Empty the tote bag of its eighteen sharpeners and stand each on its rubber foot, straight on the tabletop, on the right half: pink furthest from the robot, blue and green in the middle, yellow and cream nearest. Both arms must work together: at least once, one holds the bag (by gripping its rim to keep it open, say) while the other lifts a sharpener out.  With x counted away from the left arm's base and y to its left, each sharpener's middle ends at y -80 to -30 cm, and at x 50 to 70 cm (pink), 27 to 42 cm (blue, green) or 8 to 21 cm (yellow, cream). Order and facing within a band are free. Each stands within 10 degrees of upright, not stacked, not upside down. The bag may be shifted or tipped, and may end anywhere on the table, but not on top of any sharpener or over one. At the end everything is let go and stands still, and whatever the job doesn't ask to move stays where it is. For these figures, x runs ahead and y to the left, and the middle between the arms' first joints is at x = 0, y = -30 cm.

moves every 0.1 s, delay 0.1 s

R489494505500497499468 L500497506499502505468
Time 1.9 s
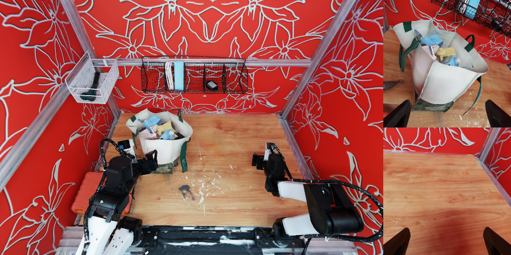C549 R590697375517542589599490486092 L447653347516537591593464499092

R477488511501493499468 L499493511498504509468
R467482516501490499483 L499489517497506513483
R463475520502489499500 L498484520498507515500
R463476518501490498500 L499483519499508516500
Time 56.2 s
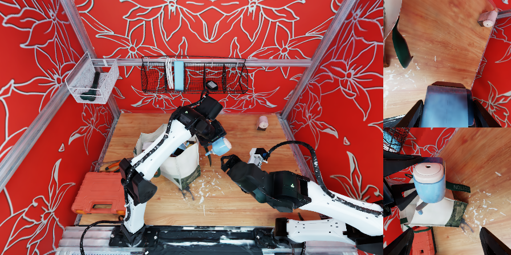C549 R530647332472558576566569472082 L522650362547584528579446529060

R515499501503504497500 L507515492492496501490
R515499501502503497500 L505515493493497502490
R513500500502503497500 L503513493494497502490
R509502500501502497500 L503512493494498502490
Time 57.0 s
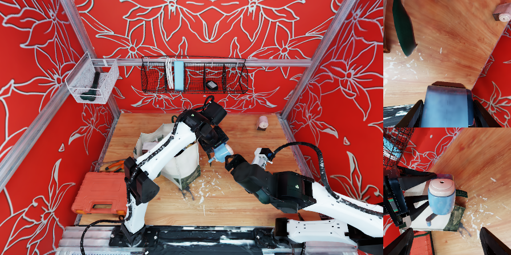C549 R534646332476556579567569472082 L524657358544588520579452539060

R499503500 L502508495496498501490
R499502500 L501506497497499501490
R499501500 L501505498
L502502498
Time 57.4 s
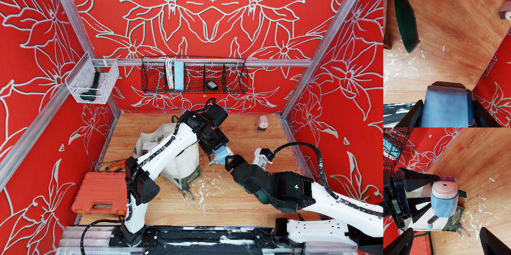C549 R534647332476557579567568471082 L524659356543589517579454541060

L502502499
L502502499
L501502499
hold
L501498500
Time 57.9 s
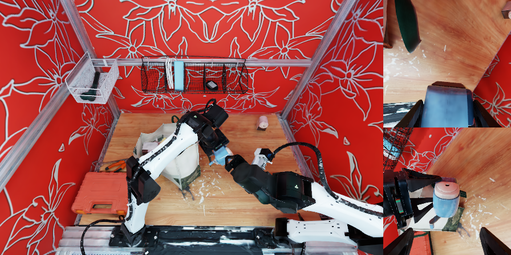C549 R534647332476557579567568471082 L524660356542589516579455542060

L501497500
L501497500
L501497500
L500498501
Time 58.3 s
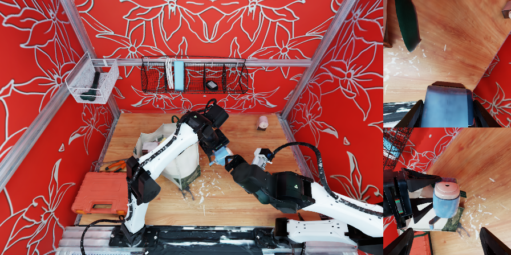C549 R534647332476557579568568472082 L524660356542589516579455542060

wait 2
R497504506500501502500
R495509513500503503500
R491516523500504503500
R489521529500505504500
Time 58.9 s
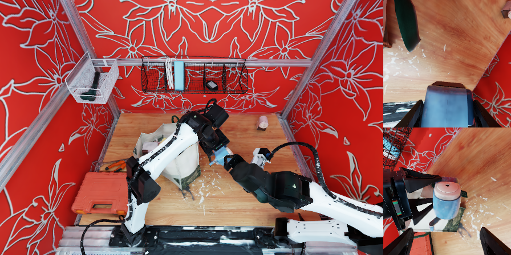C549 R533649334476557579567568470082 L525660356542589516579455542060

R487520532501503504500
R486518531501501504500
R486513529502500504500
R486512527502499504500
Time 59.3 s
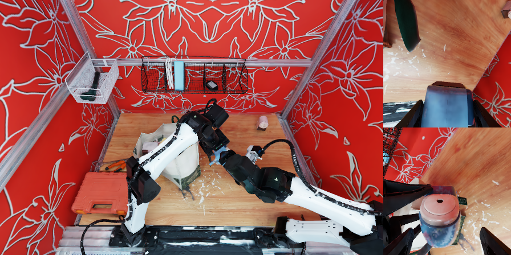C549 R531657343481558579565568466082 L525660356542589516579455542060

R488509521502498504500
R490506517502498503500
R493502510502498503500
R495500506
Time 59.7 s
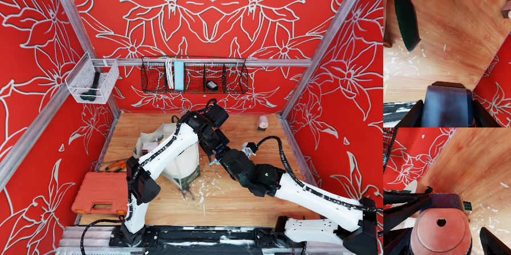C549 R528660350479557579564570467082 L525660356542589516579455542060

R498500503501500501460
R499500502500500501460
R500501502500500501460
R500500502500500501460
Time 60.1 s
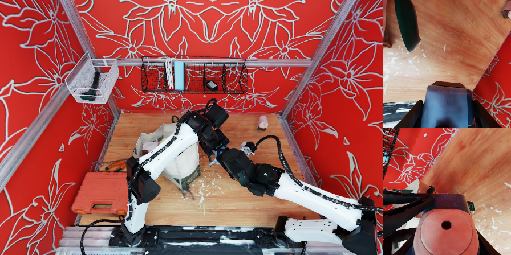C549 R528660350478556580564570468057 L525660356542589516579455542060

R500500502500500501460
R500500502500501501460
L501499500500500500520
L501500500500500500520
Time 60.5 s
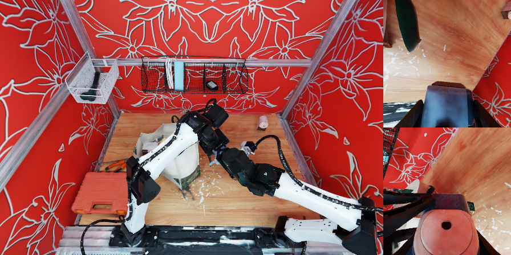C549 R527660350477556579564570468057 L524660356542589517579455542061

L501500500500500500518
R500498500 L499503499
R499495500 L498504499
R500496500 L498504499
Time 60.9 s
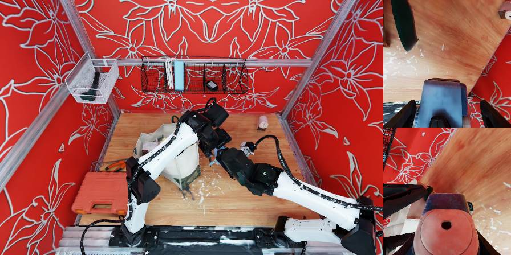C549 R528662351478557579564570467057 L525659356544588517578454542079

R500496500 L494495497
R500496500 L490486496
R500496500 L482474494
R500496499 L477466493500501502500
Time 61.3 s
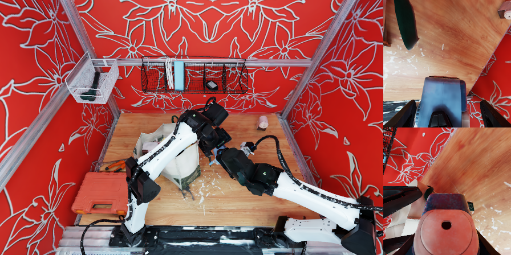C549 R527661351478557579563570467057 L524656356544588517578453542079

R508500505496501500490 L466478500503505507487
R517504511492503500490 L456492508506509511487
R516504510492502500490 L463507507503509512492
R520507512487502500490 L461506508506511512500
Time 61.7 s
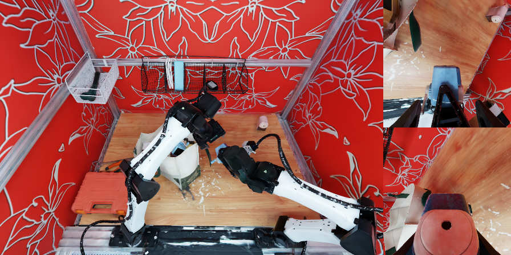C549 R531662353480559578562569463057 L517646357544587521579451537067

R521510513482500500490 L459501509510514512500
R520510512483500500490 L463499507510513511500
R522516510480499499490 L458493508513514511500
R523521507477497498490 L457490507514516512500
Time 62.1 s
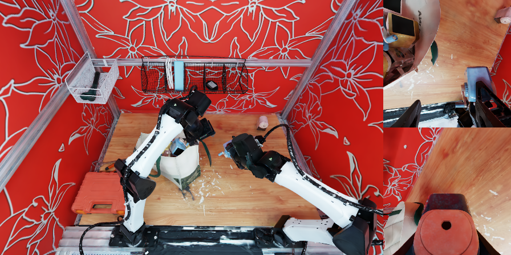C549 R540664360485568572557565450057 L507648361538590522587457525067

R517518505480496499490 L463492505512514511500
R522519507479497499490 L463491505513515511500
R522520505478496499490 L462493503513516513500
R518517505480496499490 L466494502511514511500
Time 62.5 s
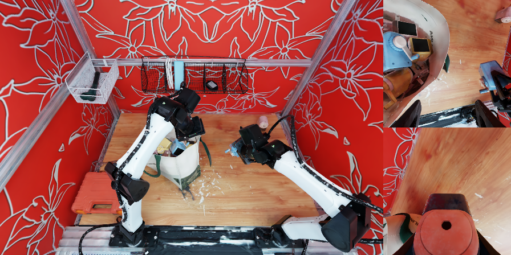C549 R549669364487580558555555437057 L497646364534590528592462509067

R523519506480497499490 L467491503512514511500
R524520504478496500490 L469491503513515512500
R522518505479496501490 L472493502512514511500
R526520505479497501490 L473495504512514512500
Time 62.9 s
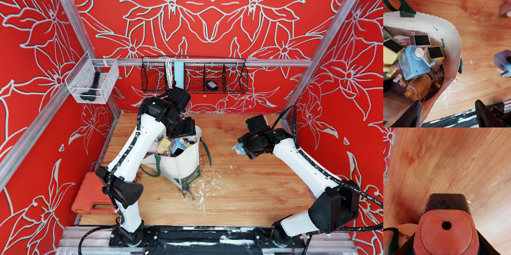C549 R558674370489589544553543427057 L488645364529590532596471494067

R525522502478496501490 L475497505512515512500
R525522501478496501490 L477498506511514512500
R527523501478497502490 L478503508510514513500
R528524498477497503490 L478505509510514513500
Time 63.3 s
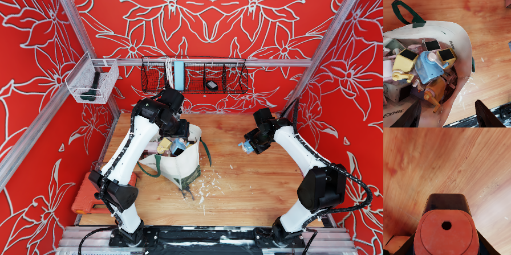C549 R568680376491595529551529419057 L481645365525590536596482479067

R529524497477497503490 L479508510510514514500
R530525495477497504490 L479511511510514514500
R530526492477497505490 L479513512510514515500
R528526489476497506490 L479514513509513515500
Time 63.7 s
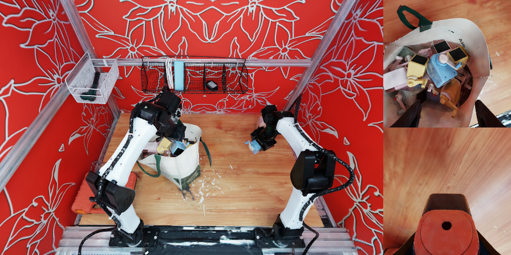C549 R580687381491599514549517414057 L476650367518591538594495466067

R522527486478497506490 L477520515508514516500
R515528484480497506490 L476525515507515517500
R506522481484497506490 L479520513507512515500
R500518482488497506490 L479521512506513515500
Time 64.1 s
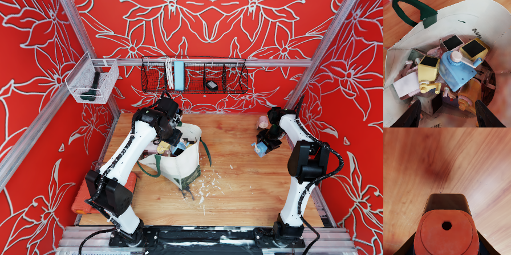C549 R590696382490599500548505412057 L470660370510592538588510454067

R496515484491497505490 L478522512506513515500
R494515485491498505490 L478519509505511513500
R494513484491498505490 L479519508505510513500
R494510485491499505490 L481516508505510512500
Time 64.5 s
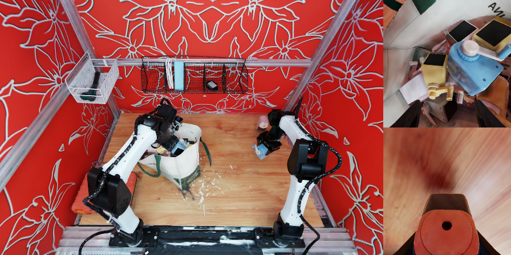C549 R591699382489599498549503413057 L465670372502593537580521444067

R494509484491499505490 L485509506505507509500
R494509484491499505490 L490501505504505506500
R494513484491499505490 L494494505505502503500
R494516483491499505490 L495494503504501502500
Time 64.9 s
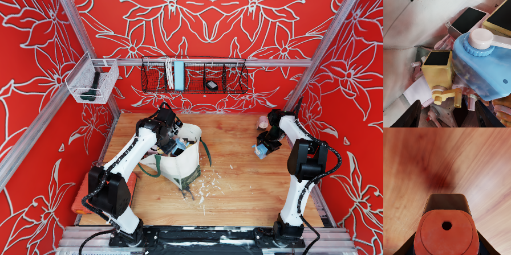C549 R590700382489599498549504413057 L462674373497592538574528439067

R495519485492499504490 L495494502503501501500
R496519488493499504490 L495495500
R497516491494499503490 L495496500
R497513491495499503490 L496498500
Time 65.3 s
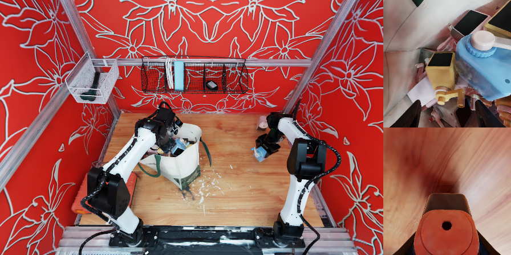C549 R590704380488599495550502413057 L461673373497591541573530439067

R497510490495500503521
R497507490495500503521
R497504490495500503520
R497503490494500503500
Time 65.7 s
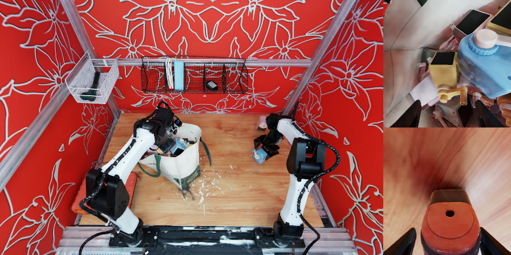C549 R590706381487599495550502413077 L460672373497591542573530439067

R497504489494500503500
R498503489494500503500
R498504489494500502500
R499498491495500501500
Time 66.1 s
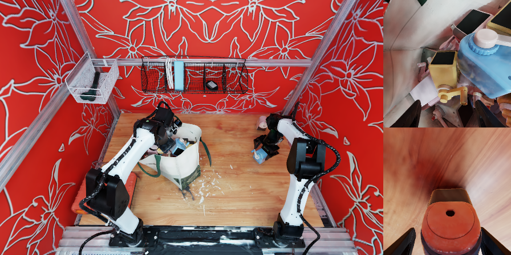C549 R589706380486599494550502413078 L460672373497591542573530439067

R500492494497499501500
R501480498
R503469502
R503463503502500500500
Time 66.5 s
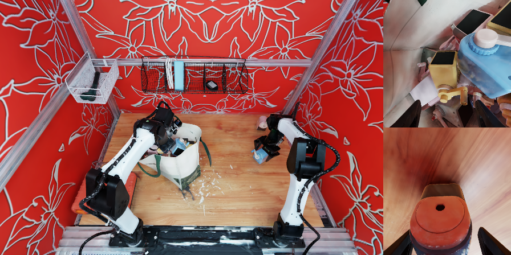C549 R589704378485598491550499413078 L460672373497591542573530439067

R503466500
R502471497
R501474497
R501480498
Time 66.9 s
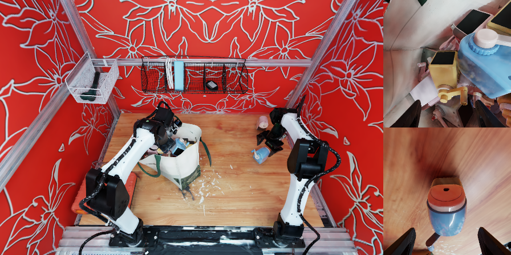C549 R590695380485599492550501413078 L460672373497591542573530439067

R500484498500500500500
R501487498
R501487499
R501486501502500499500
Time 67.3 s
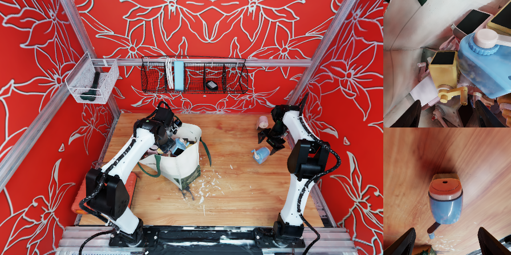C549 R590691379485598492550500413078 L460672373497591542573530439067

R501486501
R501486501
R501488501
R501491501
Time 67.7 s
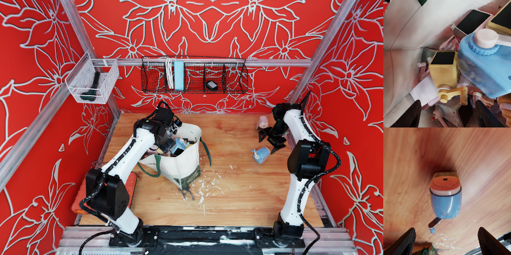C549 R591688379485599492550501413078 L460672373497591542573530439067

R501494501
R501494501
R501494502
R501494502
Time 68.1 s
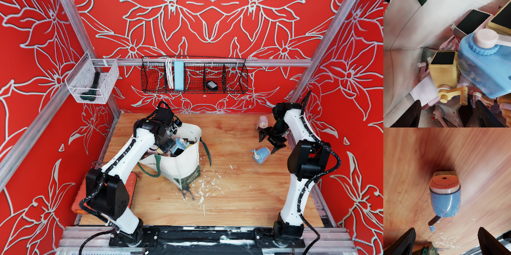C549 R591688379485599492550500413078 L460672373497591542573530439067

R501495502
R501497501
R501498500
R501498500
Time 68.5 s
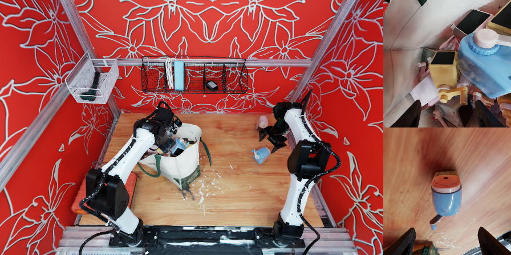C549 R591687380485599493550501413078 L460672373497591542573530439067

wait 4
L506492501500502499525
L512484502501505499525
L522469503501510497514
L529458504501514496500
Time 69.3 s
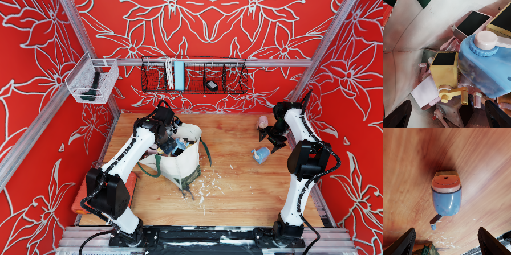C549 R591687380485599493550501413078 L461670374497591542572531438091

L536453501500519494500
L538456497498523494500
L534469495495526494500
L531478495492528494500
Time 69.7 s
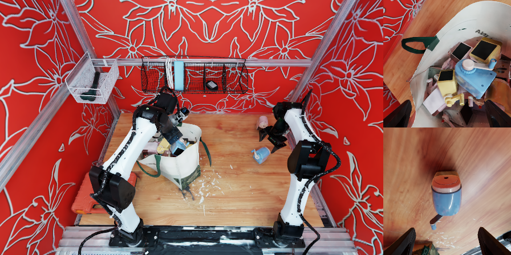C549 R591687380485599493550501413078 L471655379511588546564530429091

L525497497489529494500
L521509499487529494500
L513523497485525495500
L509525495486521495500
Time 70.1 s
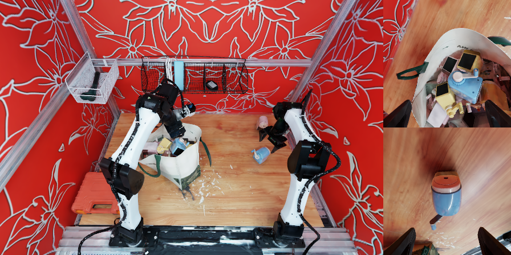C549 R591687380485599493550501413078 L478653382526590534545520413091

L509522491488518495500
L509515491491515495500
L509509492493512495500
L508507492494509496500
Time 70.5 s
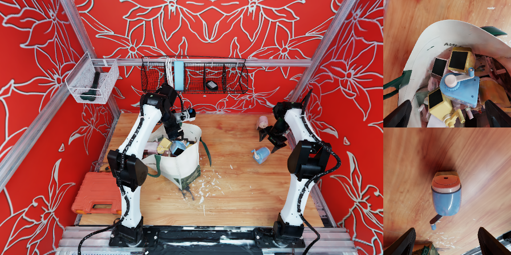C549 R591687380485599493550501413078 L479661381532593519532508406091

L506506493494507496500
L506506492494505497500
L505506493494505497500
L505506493494505497500
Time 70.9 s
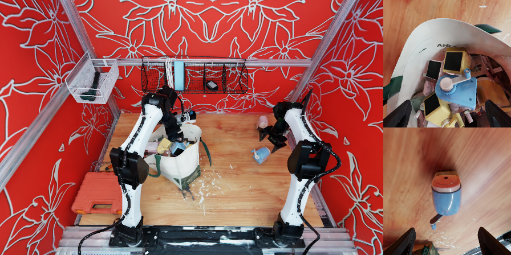C549 R591687380485599493550501413078 L480664380534593513527504404091

L505505493495504498500
L504502494496503498500
L504499495497502498500
L504498495498502498500
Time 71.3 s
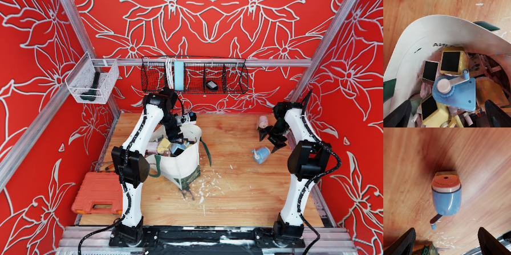C549 R591687380485599493550501413078 L480666380534593509525501403091

L504498495498502498500
L504498495498502498500
L504499496498501498500
L503499497
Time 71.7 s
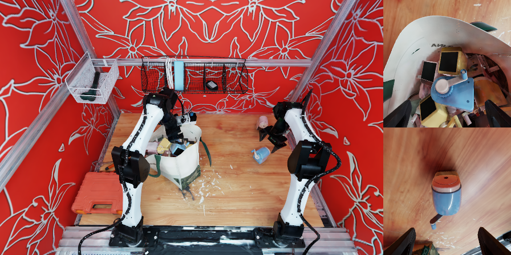C549 R591687380485599493550501413078 L480666379535593508524500403091

L502500498
hold
hold
hold
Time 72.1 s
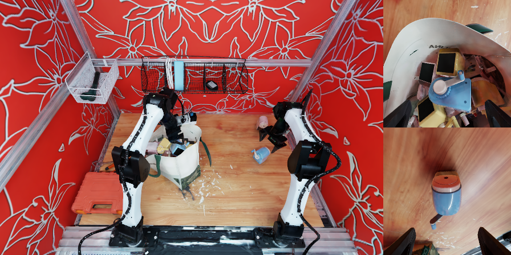C549 R591687380485599493550501413078 L481666379536593507523498403091

hold
L501509501498501500500
L502517501495501499500
L501529500492501500500
L500538498489501501500
L497540497489500502500
L496536498490500502500
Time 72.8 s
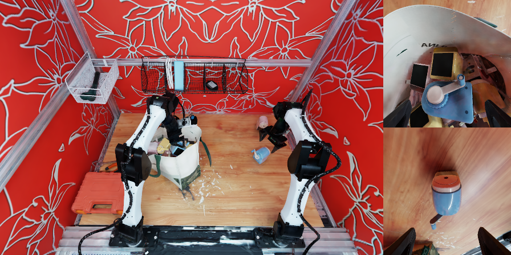C549 R591687380485599493550501413078 L482673378536593498522490403091

L496525498493500502500
L496520498494500502500
L496517496494500502500
L496518495493500502500
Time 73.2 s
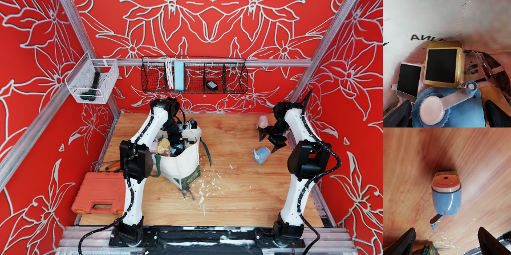C549 R591687380485599493550501413078 L481681377534594491522483404091

L496518494493500502500
L496514495494500501500
L495512494495500501500
L495512494495500501500
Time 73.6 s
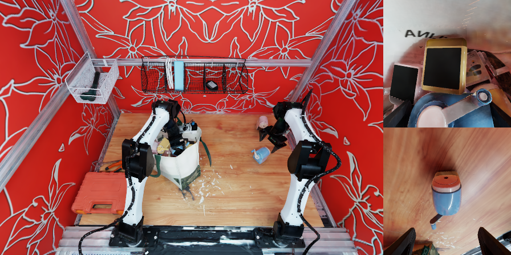C549 R591687380485599493550501413078 L481684377533594488522480405091

L495515493494500502500
L495517492493499503500
L494516492493499503500
L494516492493499503500
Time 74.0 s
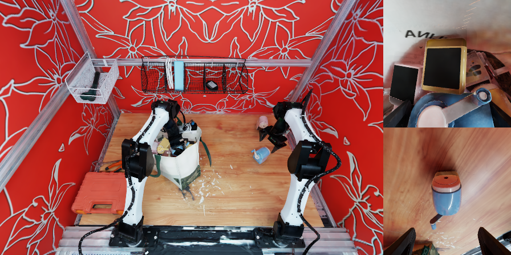C549 R591687380485599493550501413078 L481684377534593488522479405091

L495516492493500503500
L495516492493500503500
L494516492493500504500
L495516492493500504500
L495516492493500504500
L495516492493500504500
L494516492493500504460
L495516492493500504460
L494515492493499504460
L493514492493499504460
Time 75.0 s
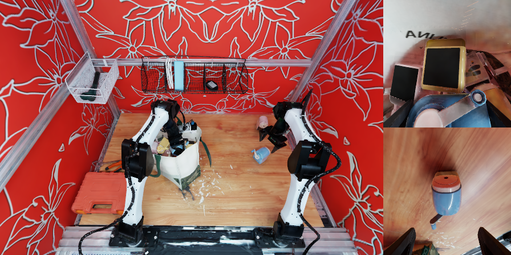C549 R591687380485599493550501413078 L481684377535593488522479405085

L494514492493500504460
L494514492493500504490
L494514492493500504490
L494514492493500504490
L494514492493500504490
L494514492493500504490
L494514492493499504490
L494514492493500504490
L494514492493500504490
R495499497501498502513 L495506492496500503490
R490497494501496503513 L496498492499500502490
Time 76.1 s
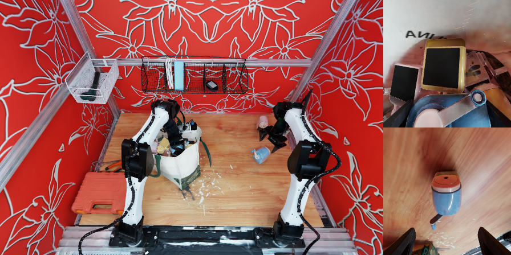C549 R591687380485599493550501413081 L481684377535593487522479405085

R480494488502492506507 L497487492503500500490
R473493484503490508500 L499475492507500498490
R466493480504488511500 L498462493512502498490
R461492480505487512500 L498450495517503497490
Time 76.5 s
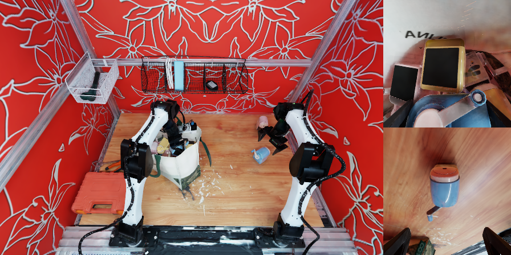C549 R588684376483598494555505416090 L481683377535593489522480404085

R460493479505486513500 L496440498523506497490
R460493480505486513500 L495436500527509498490
R461494479504486514500 L495436498528510500490
R462494479504486514500 L497437498529511500490
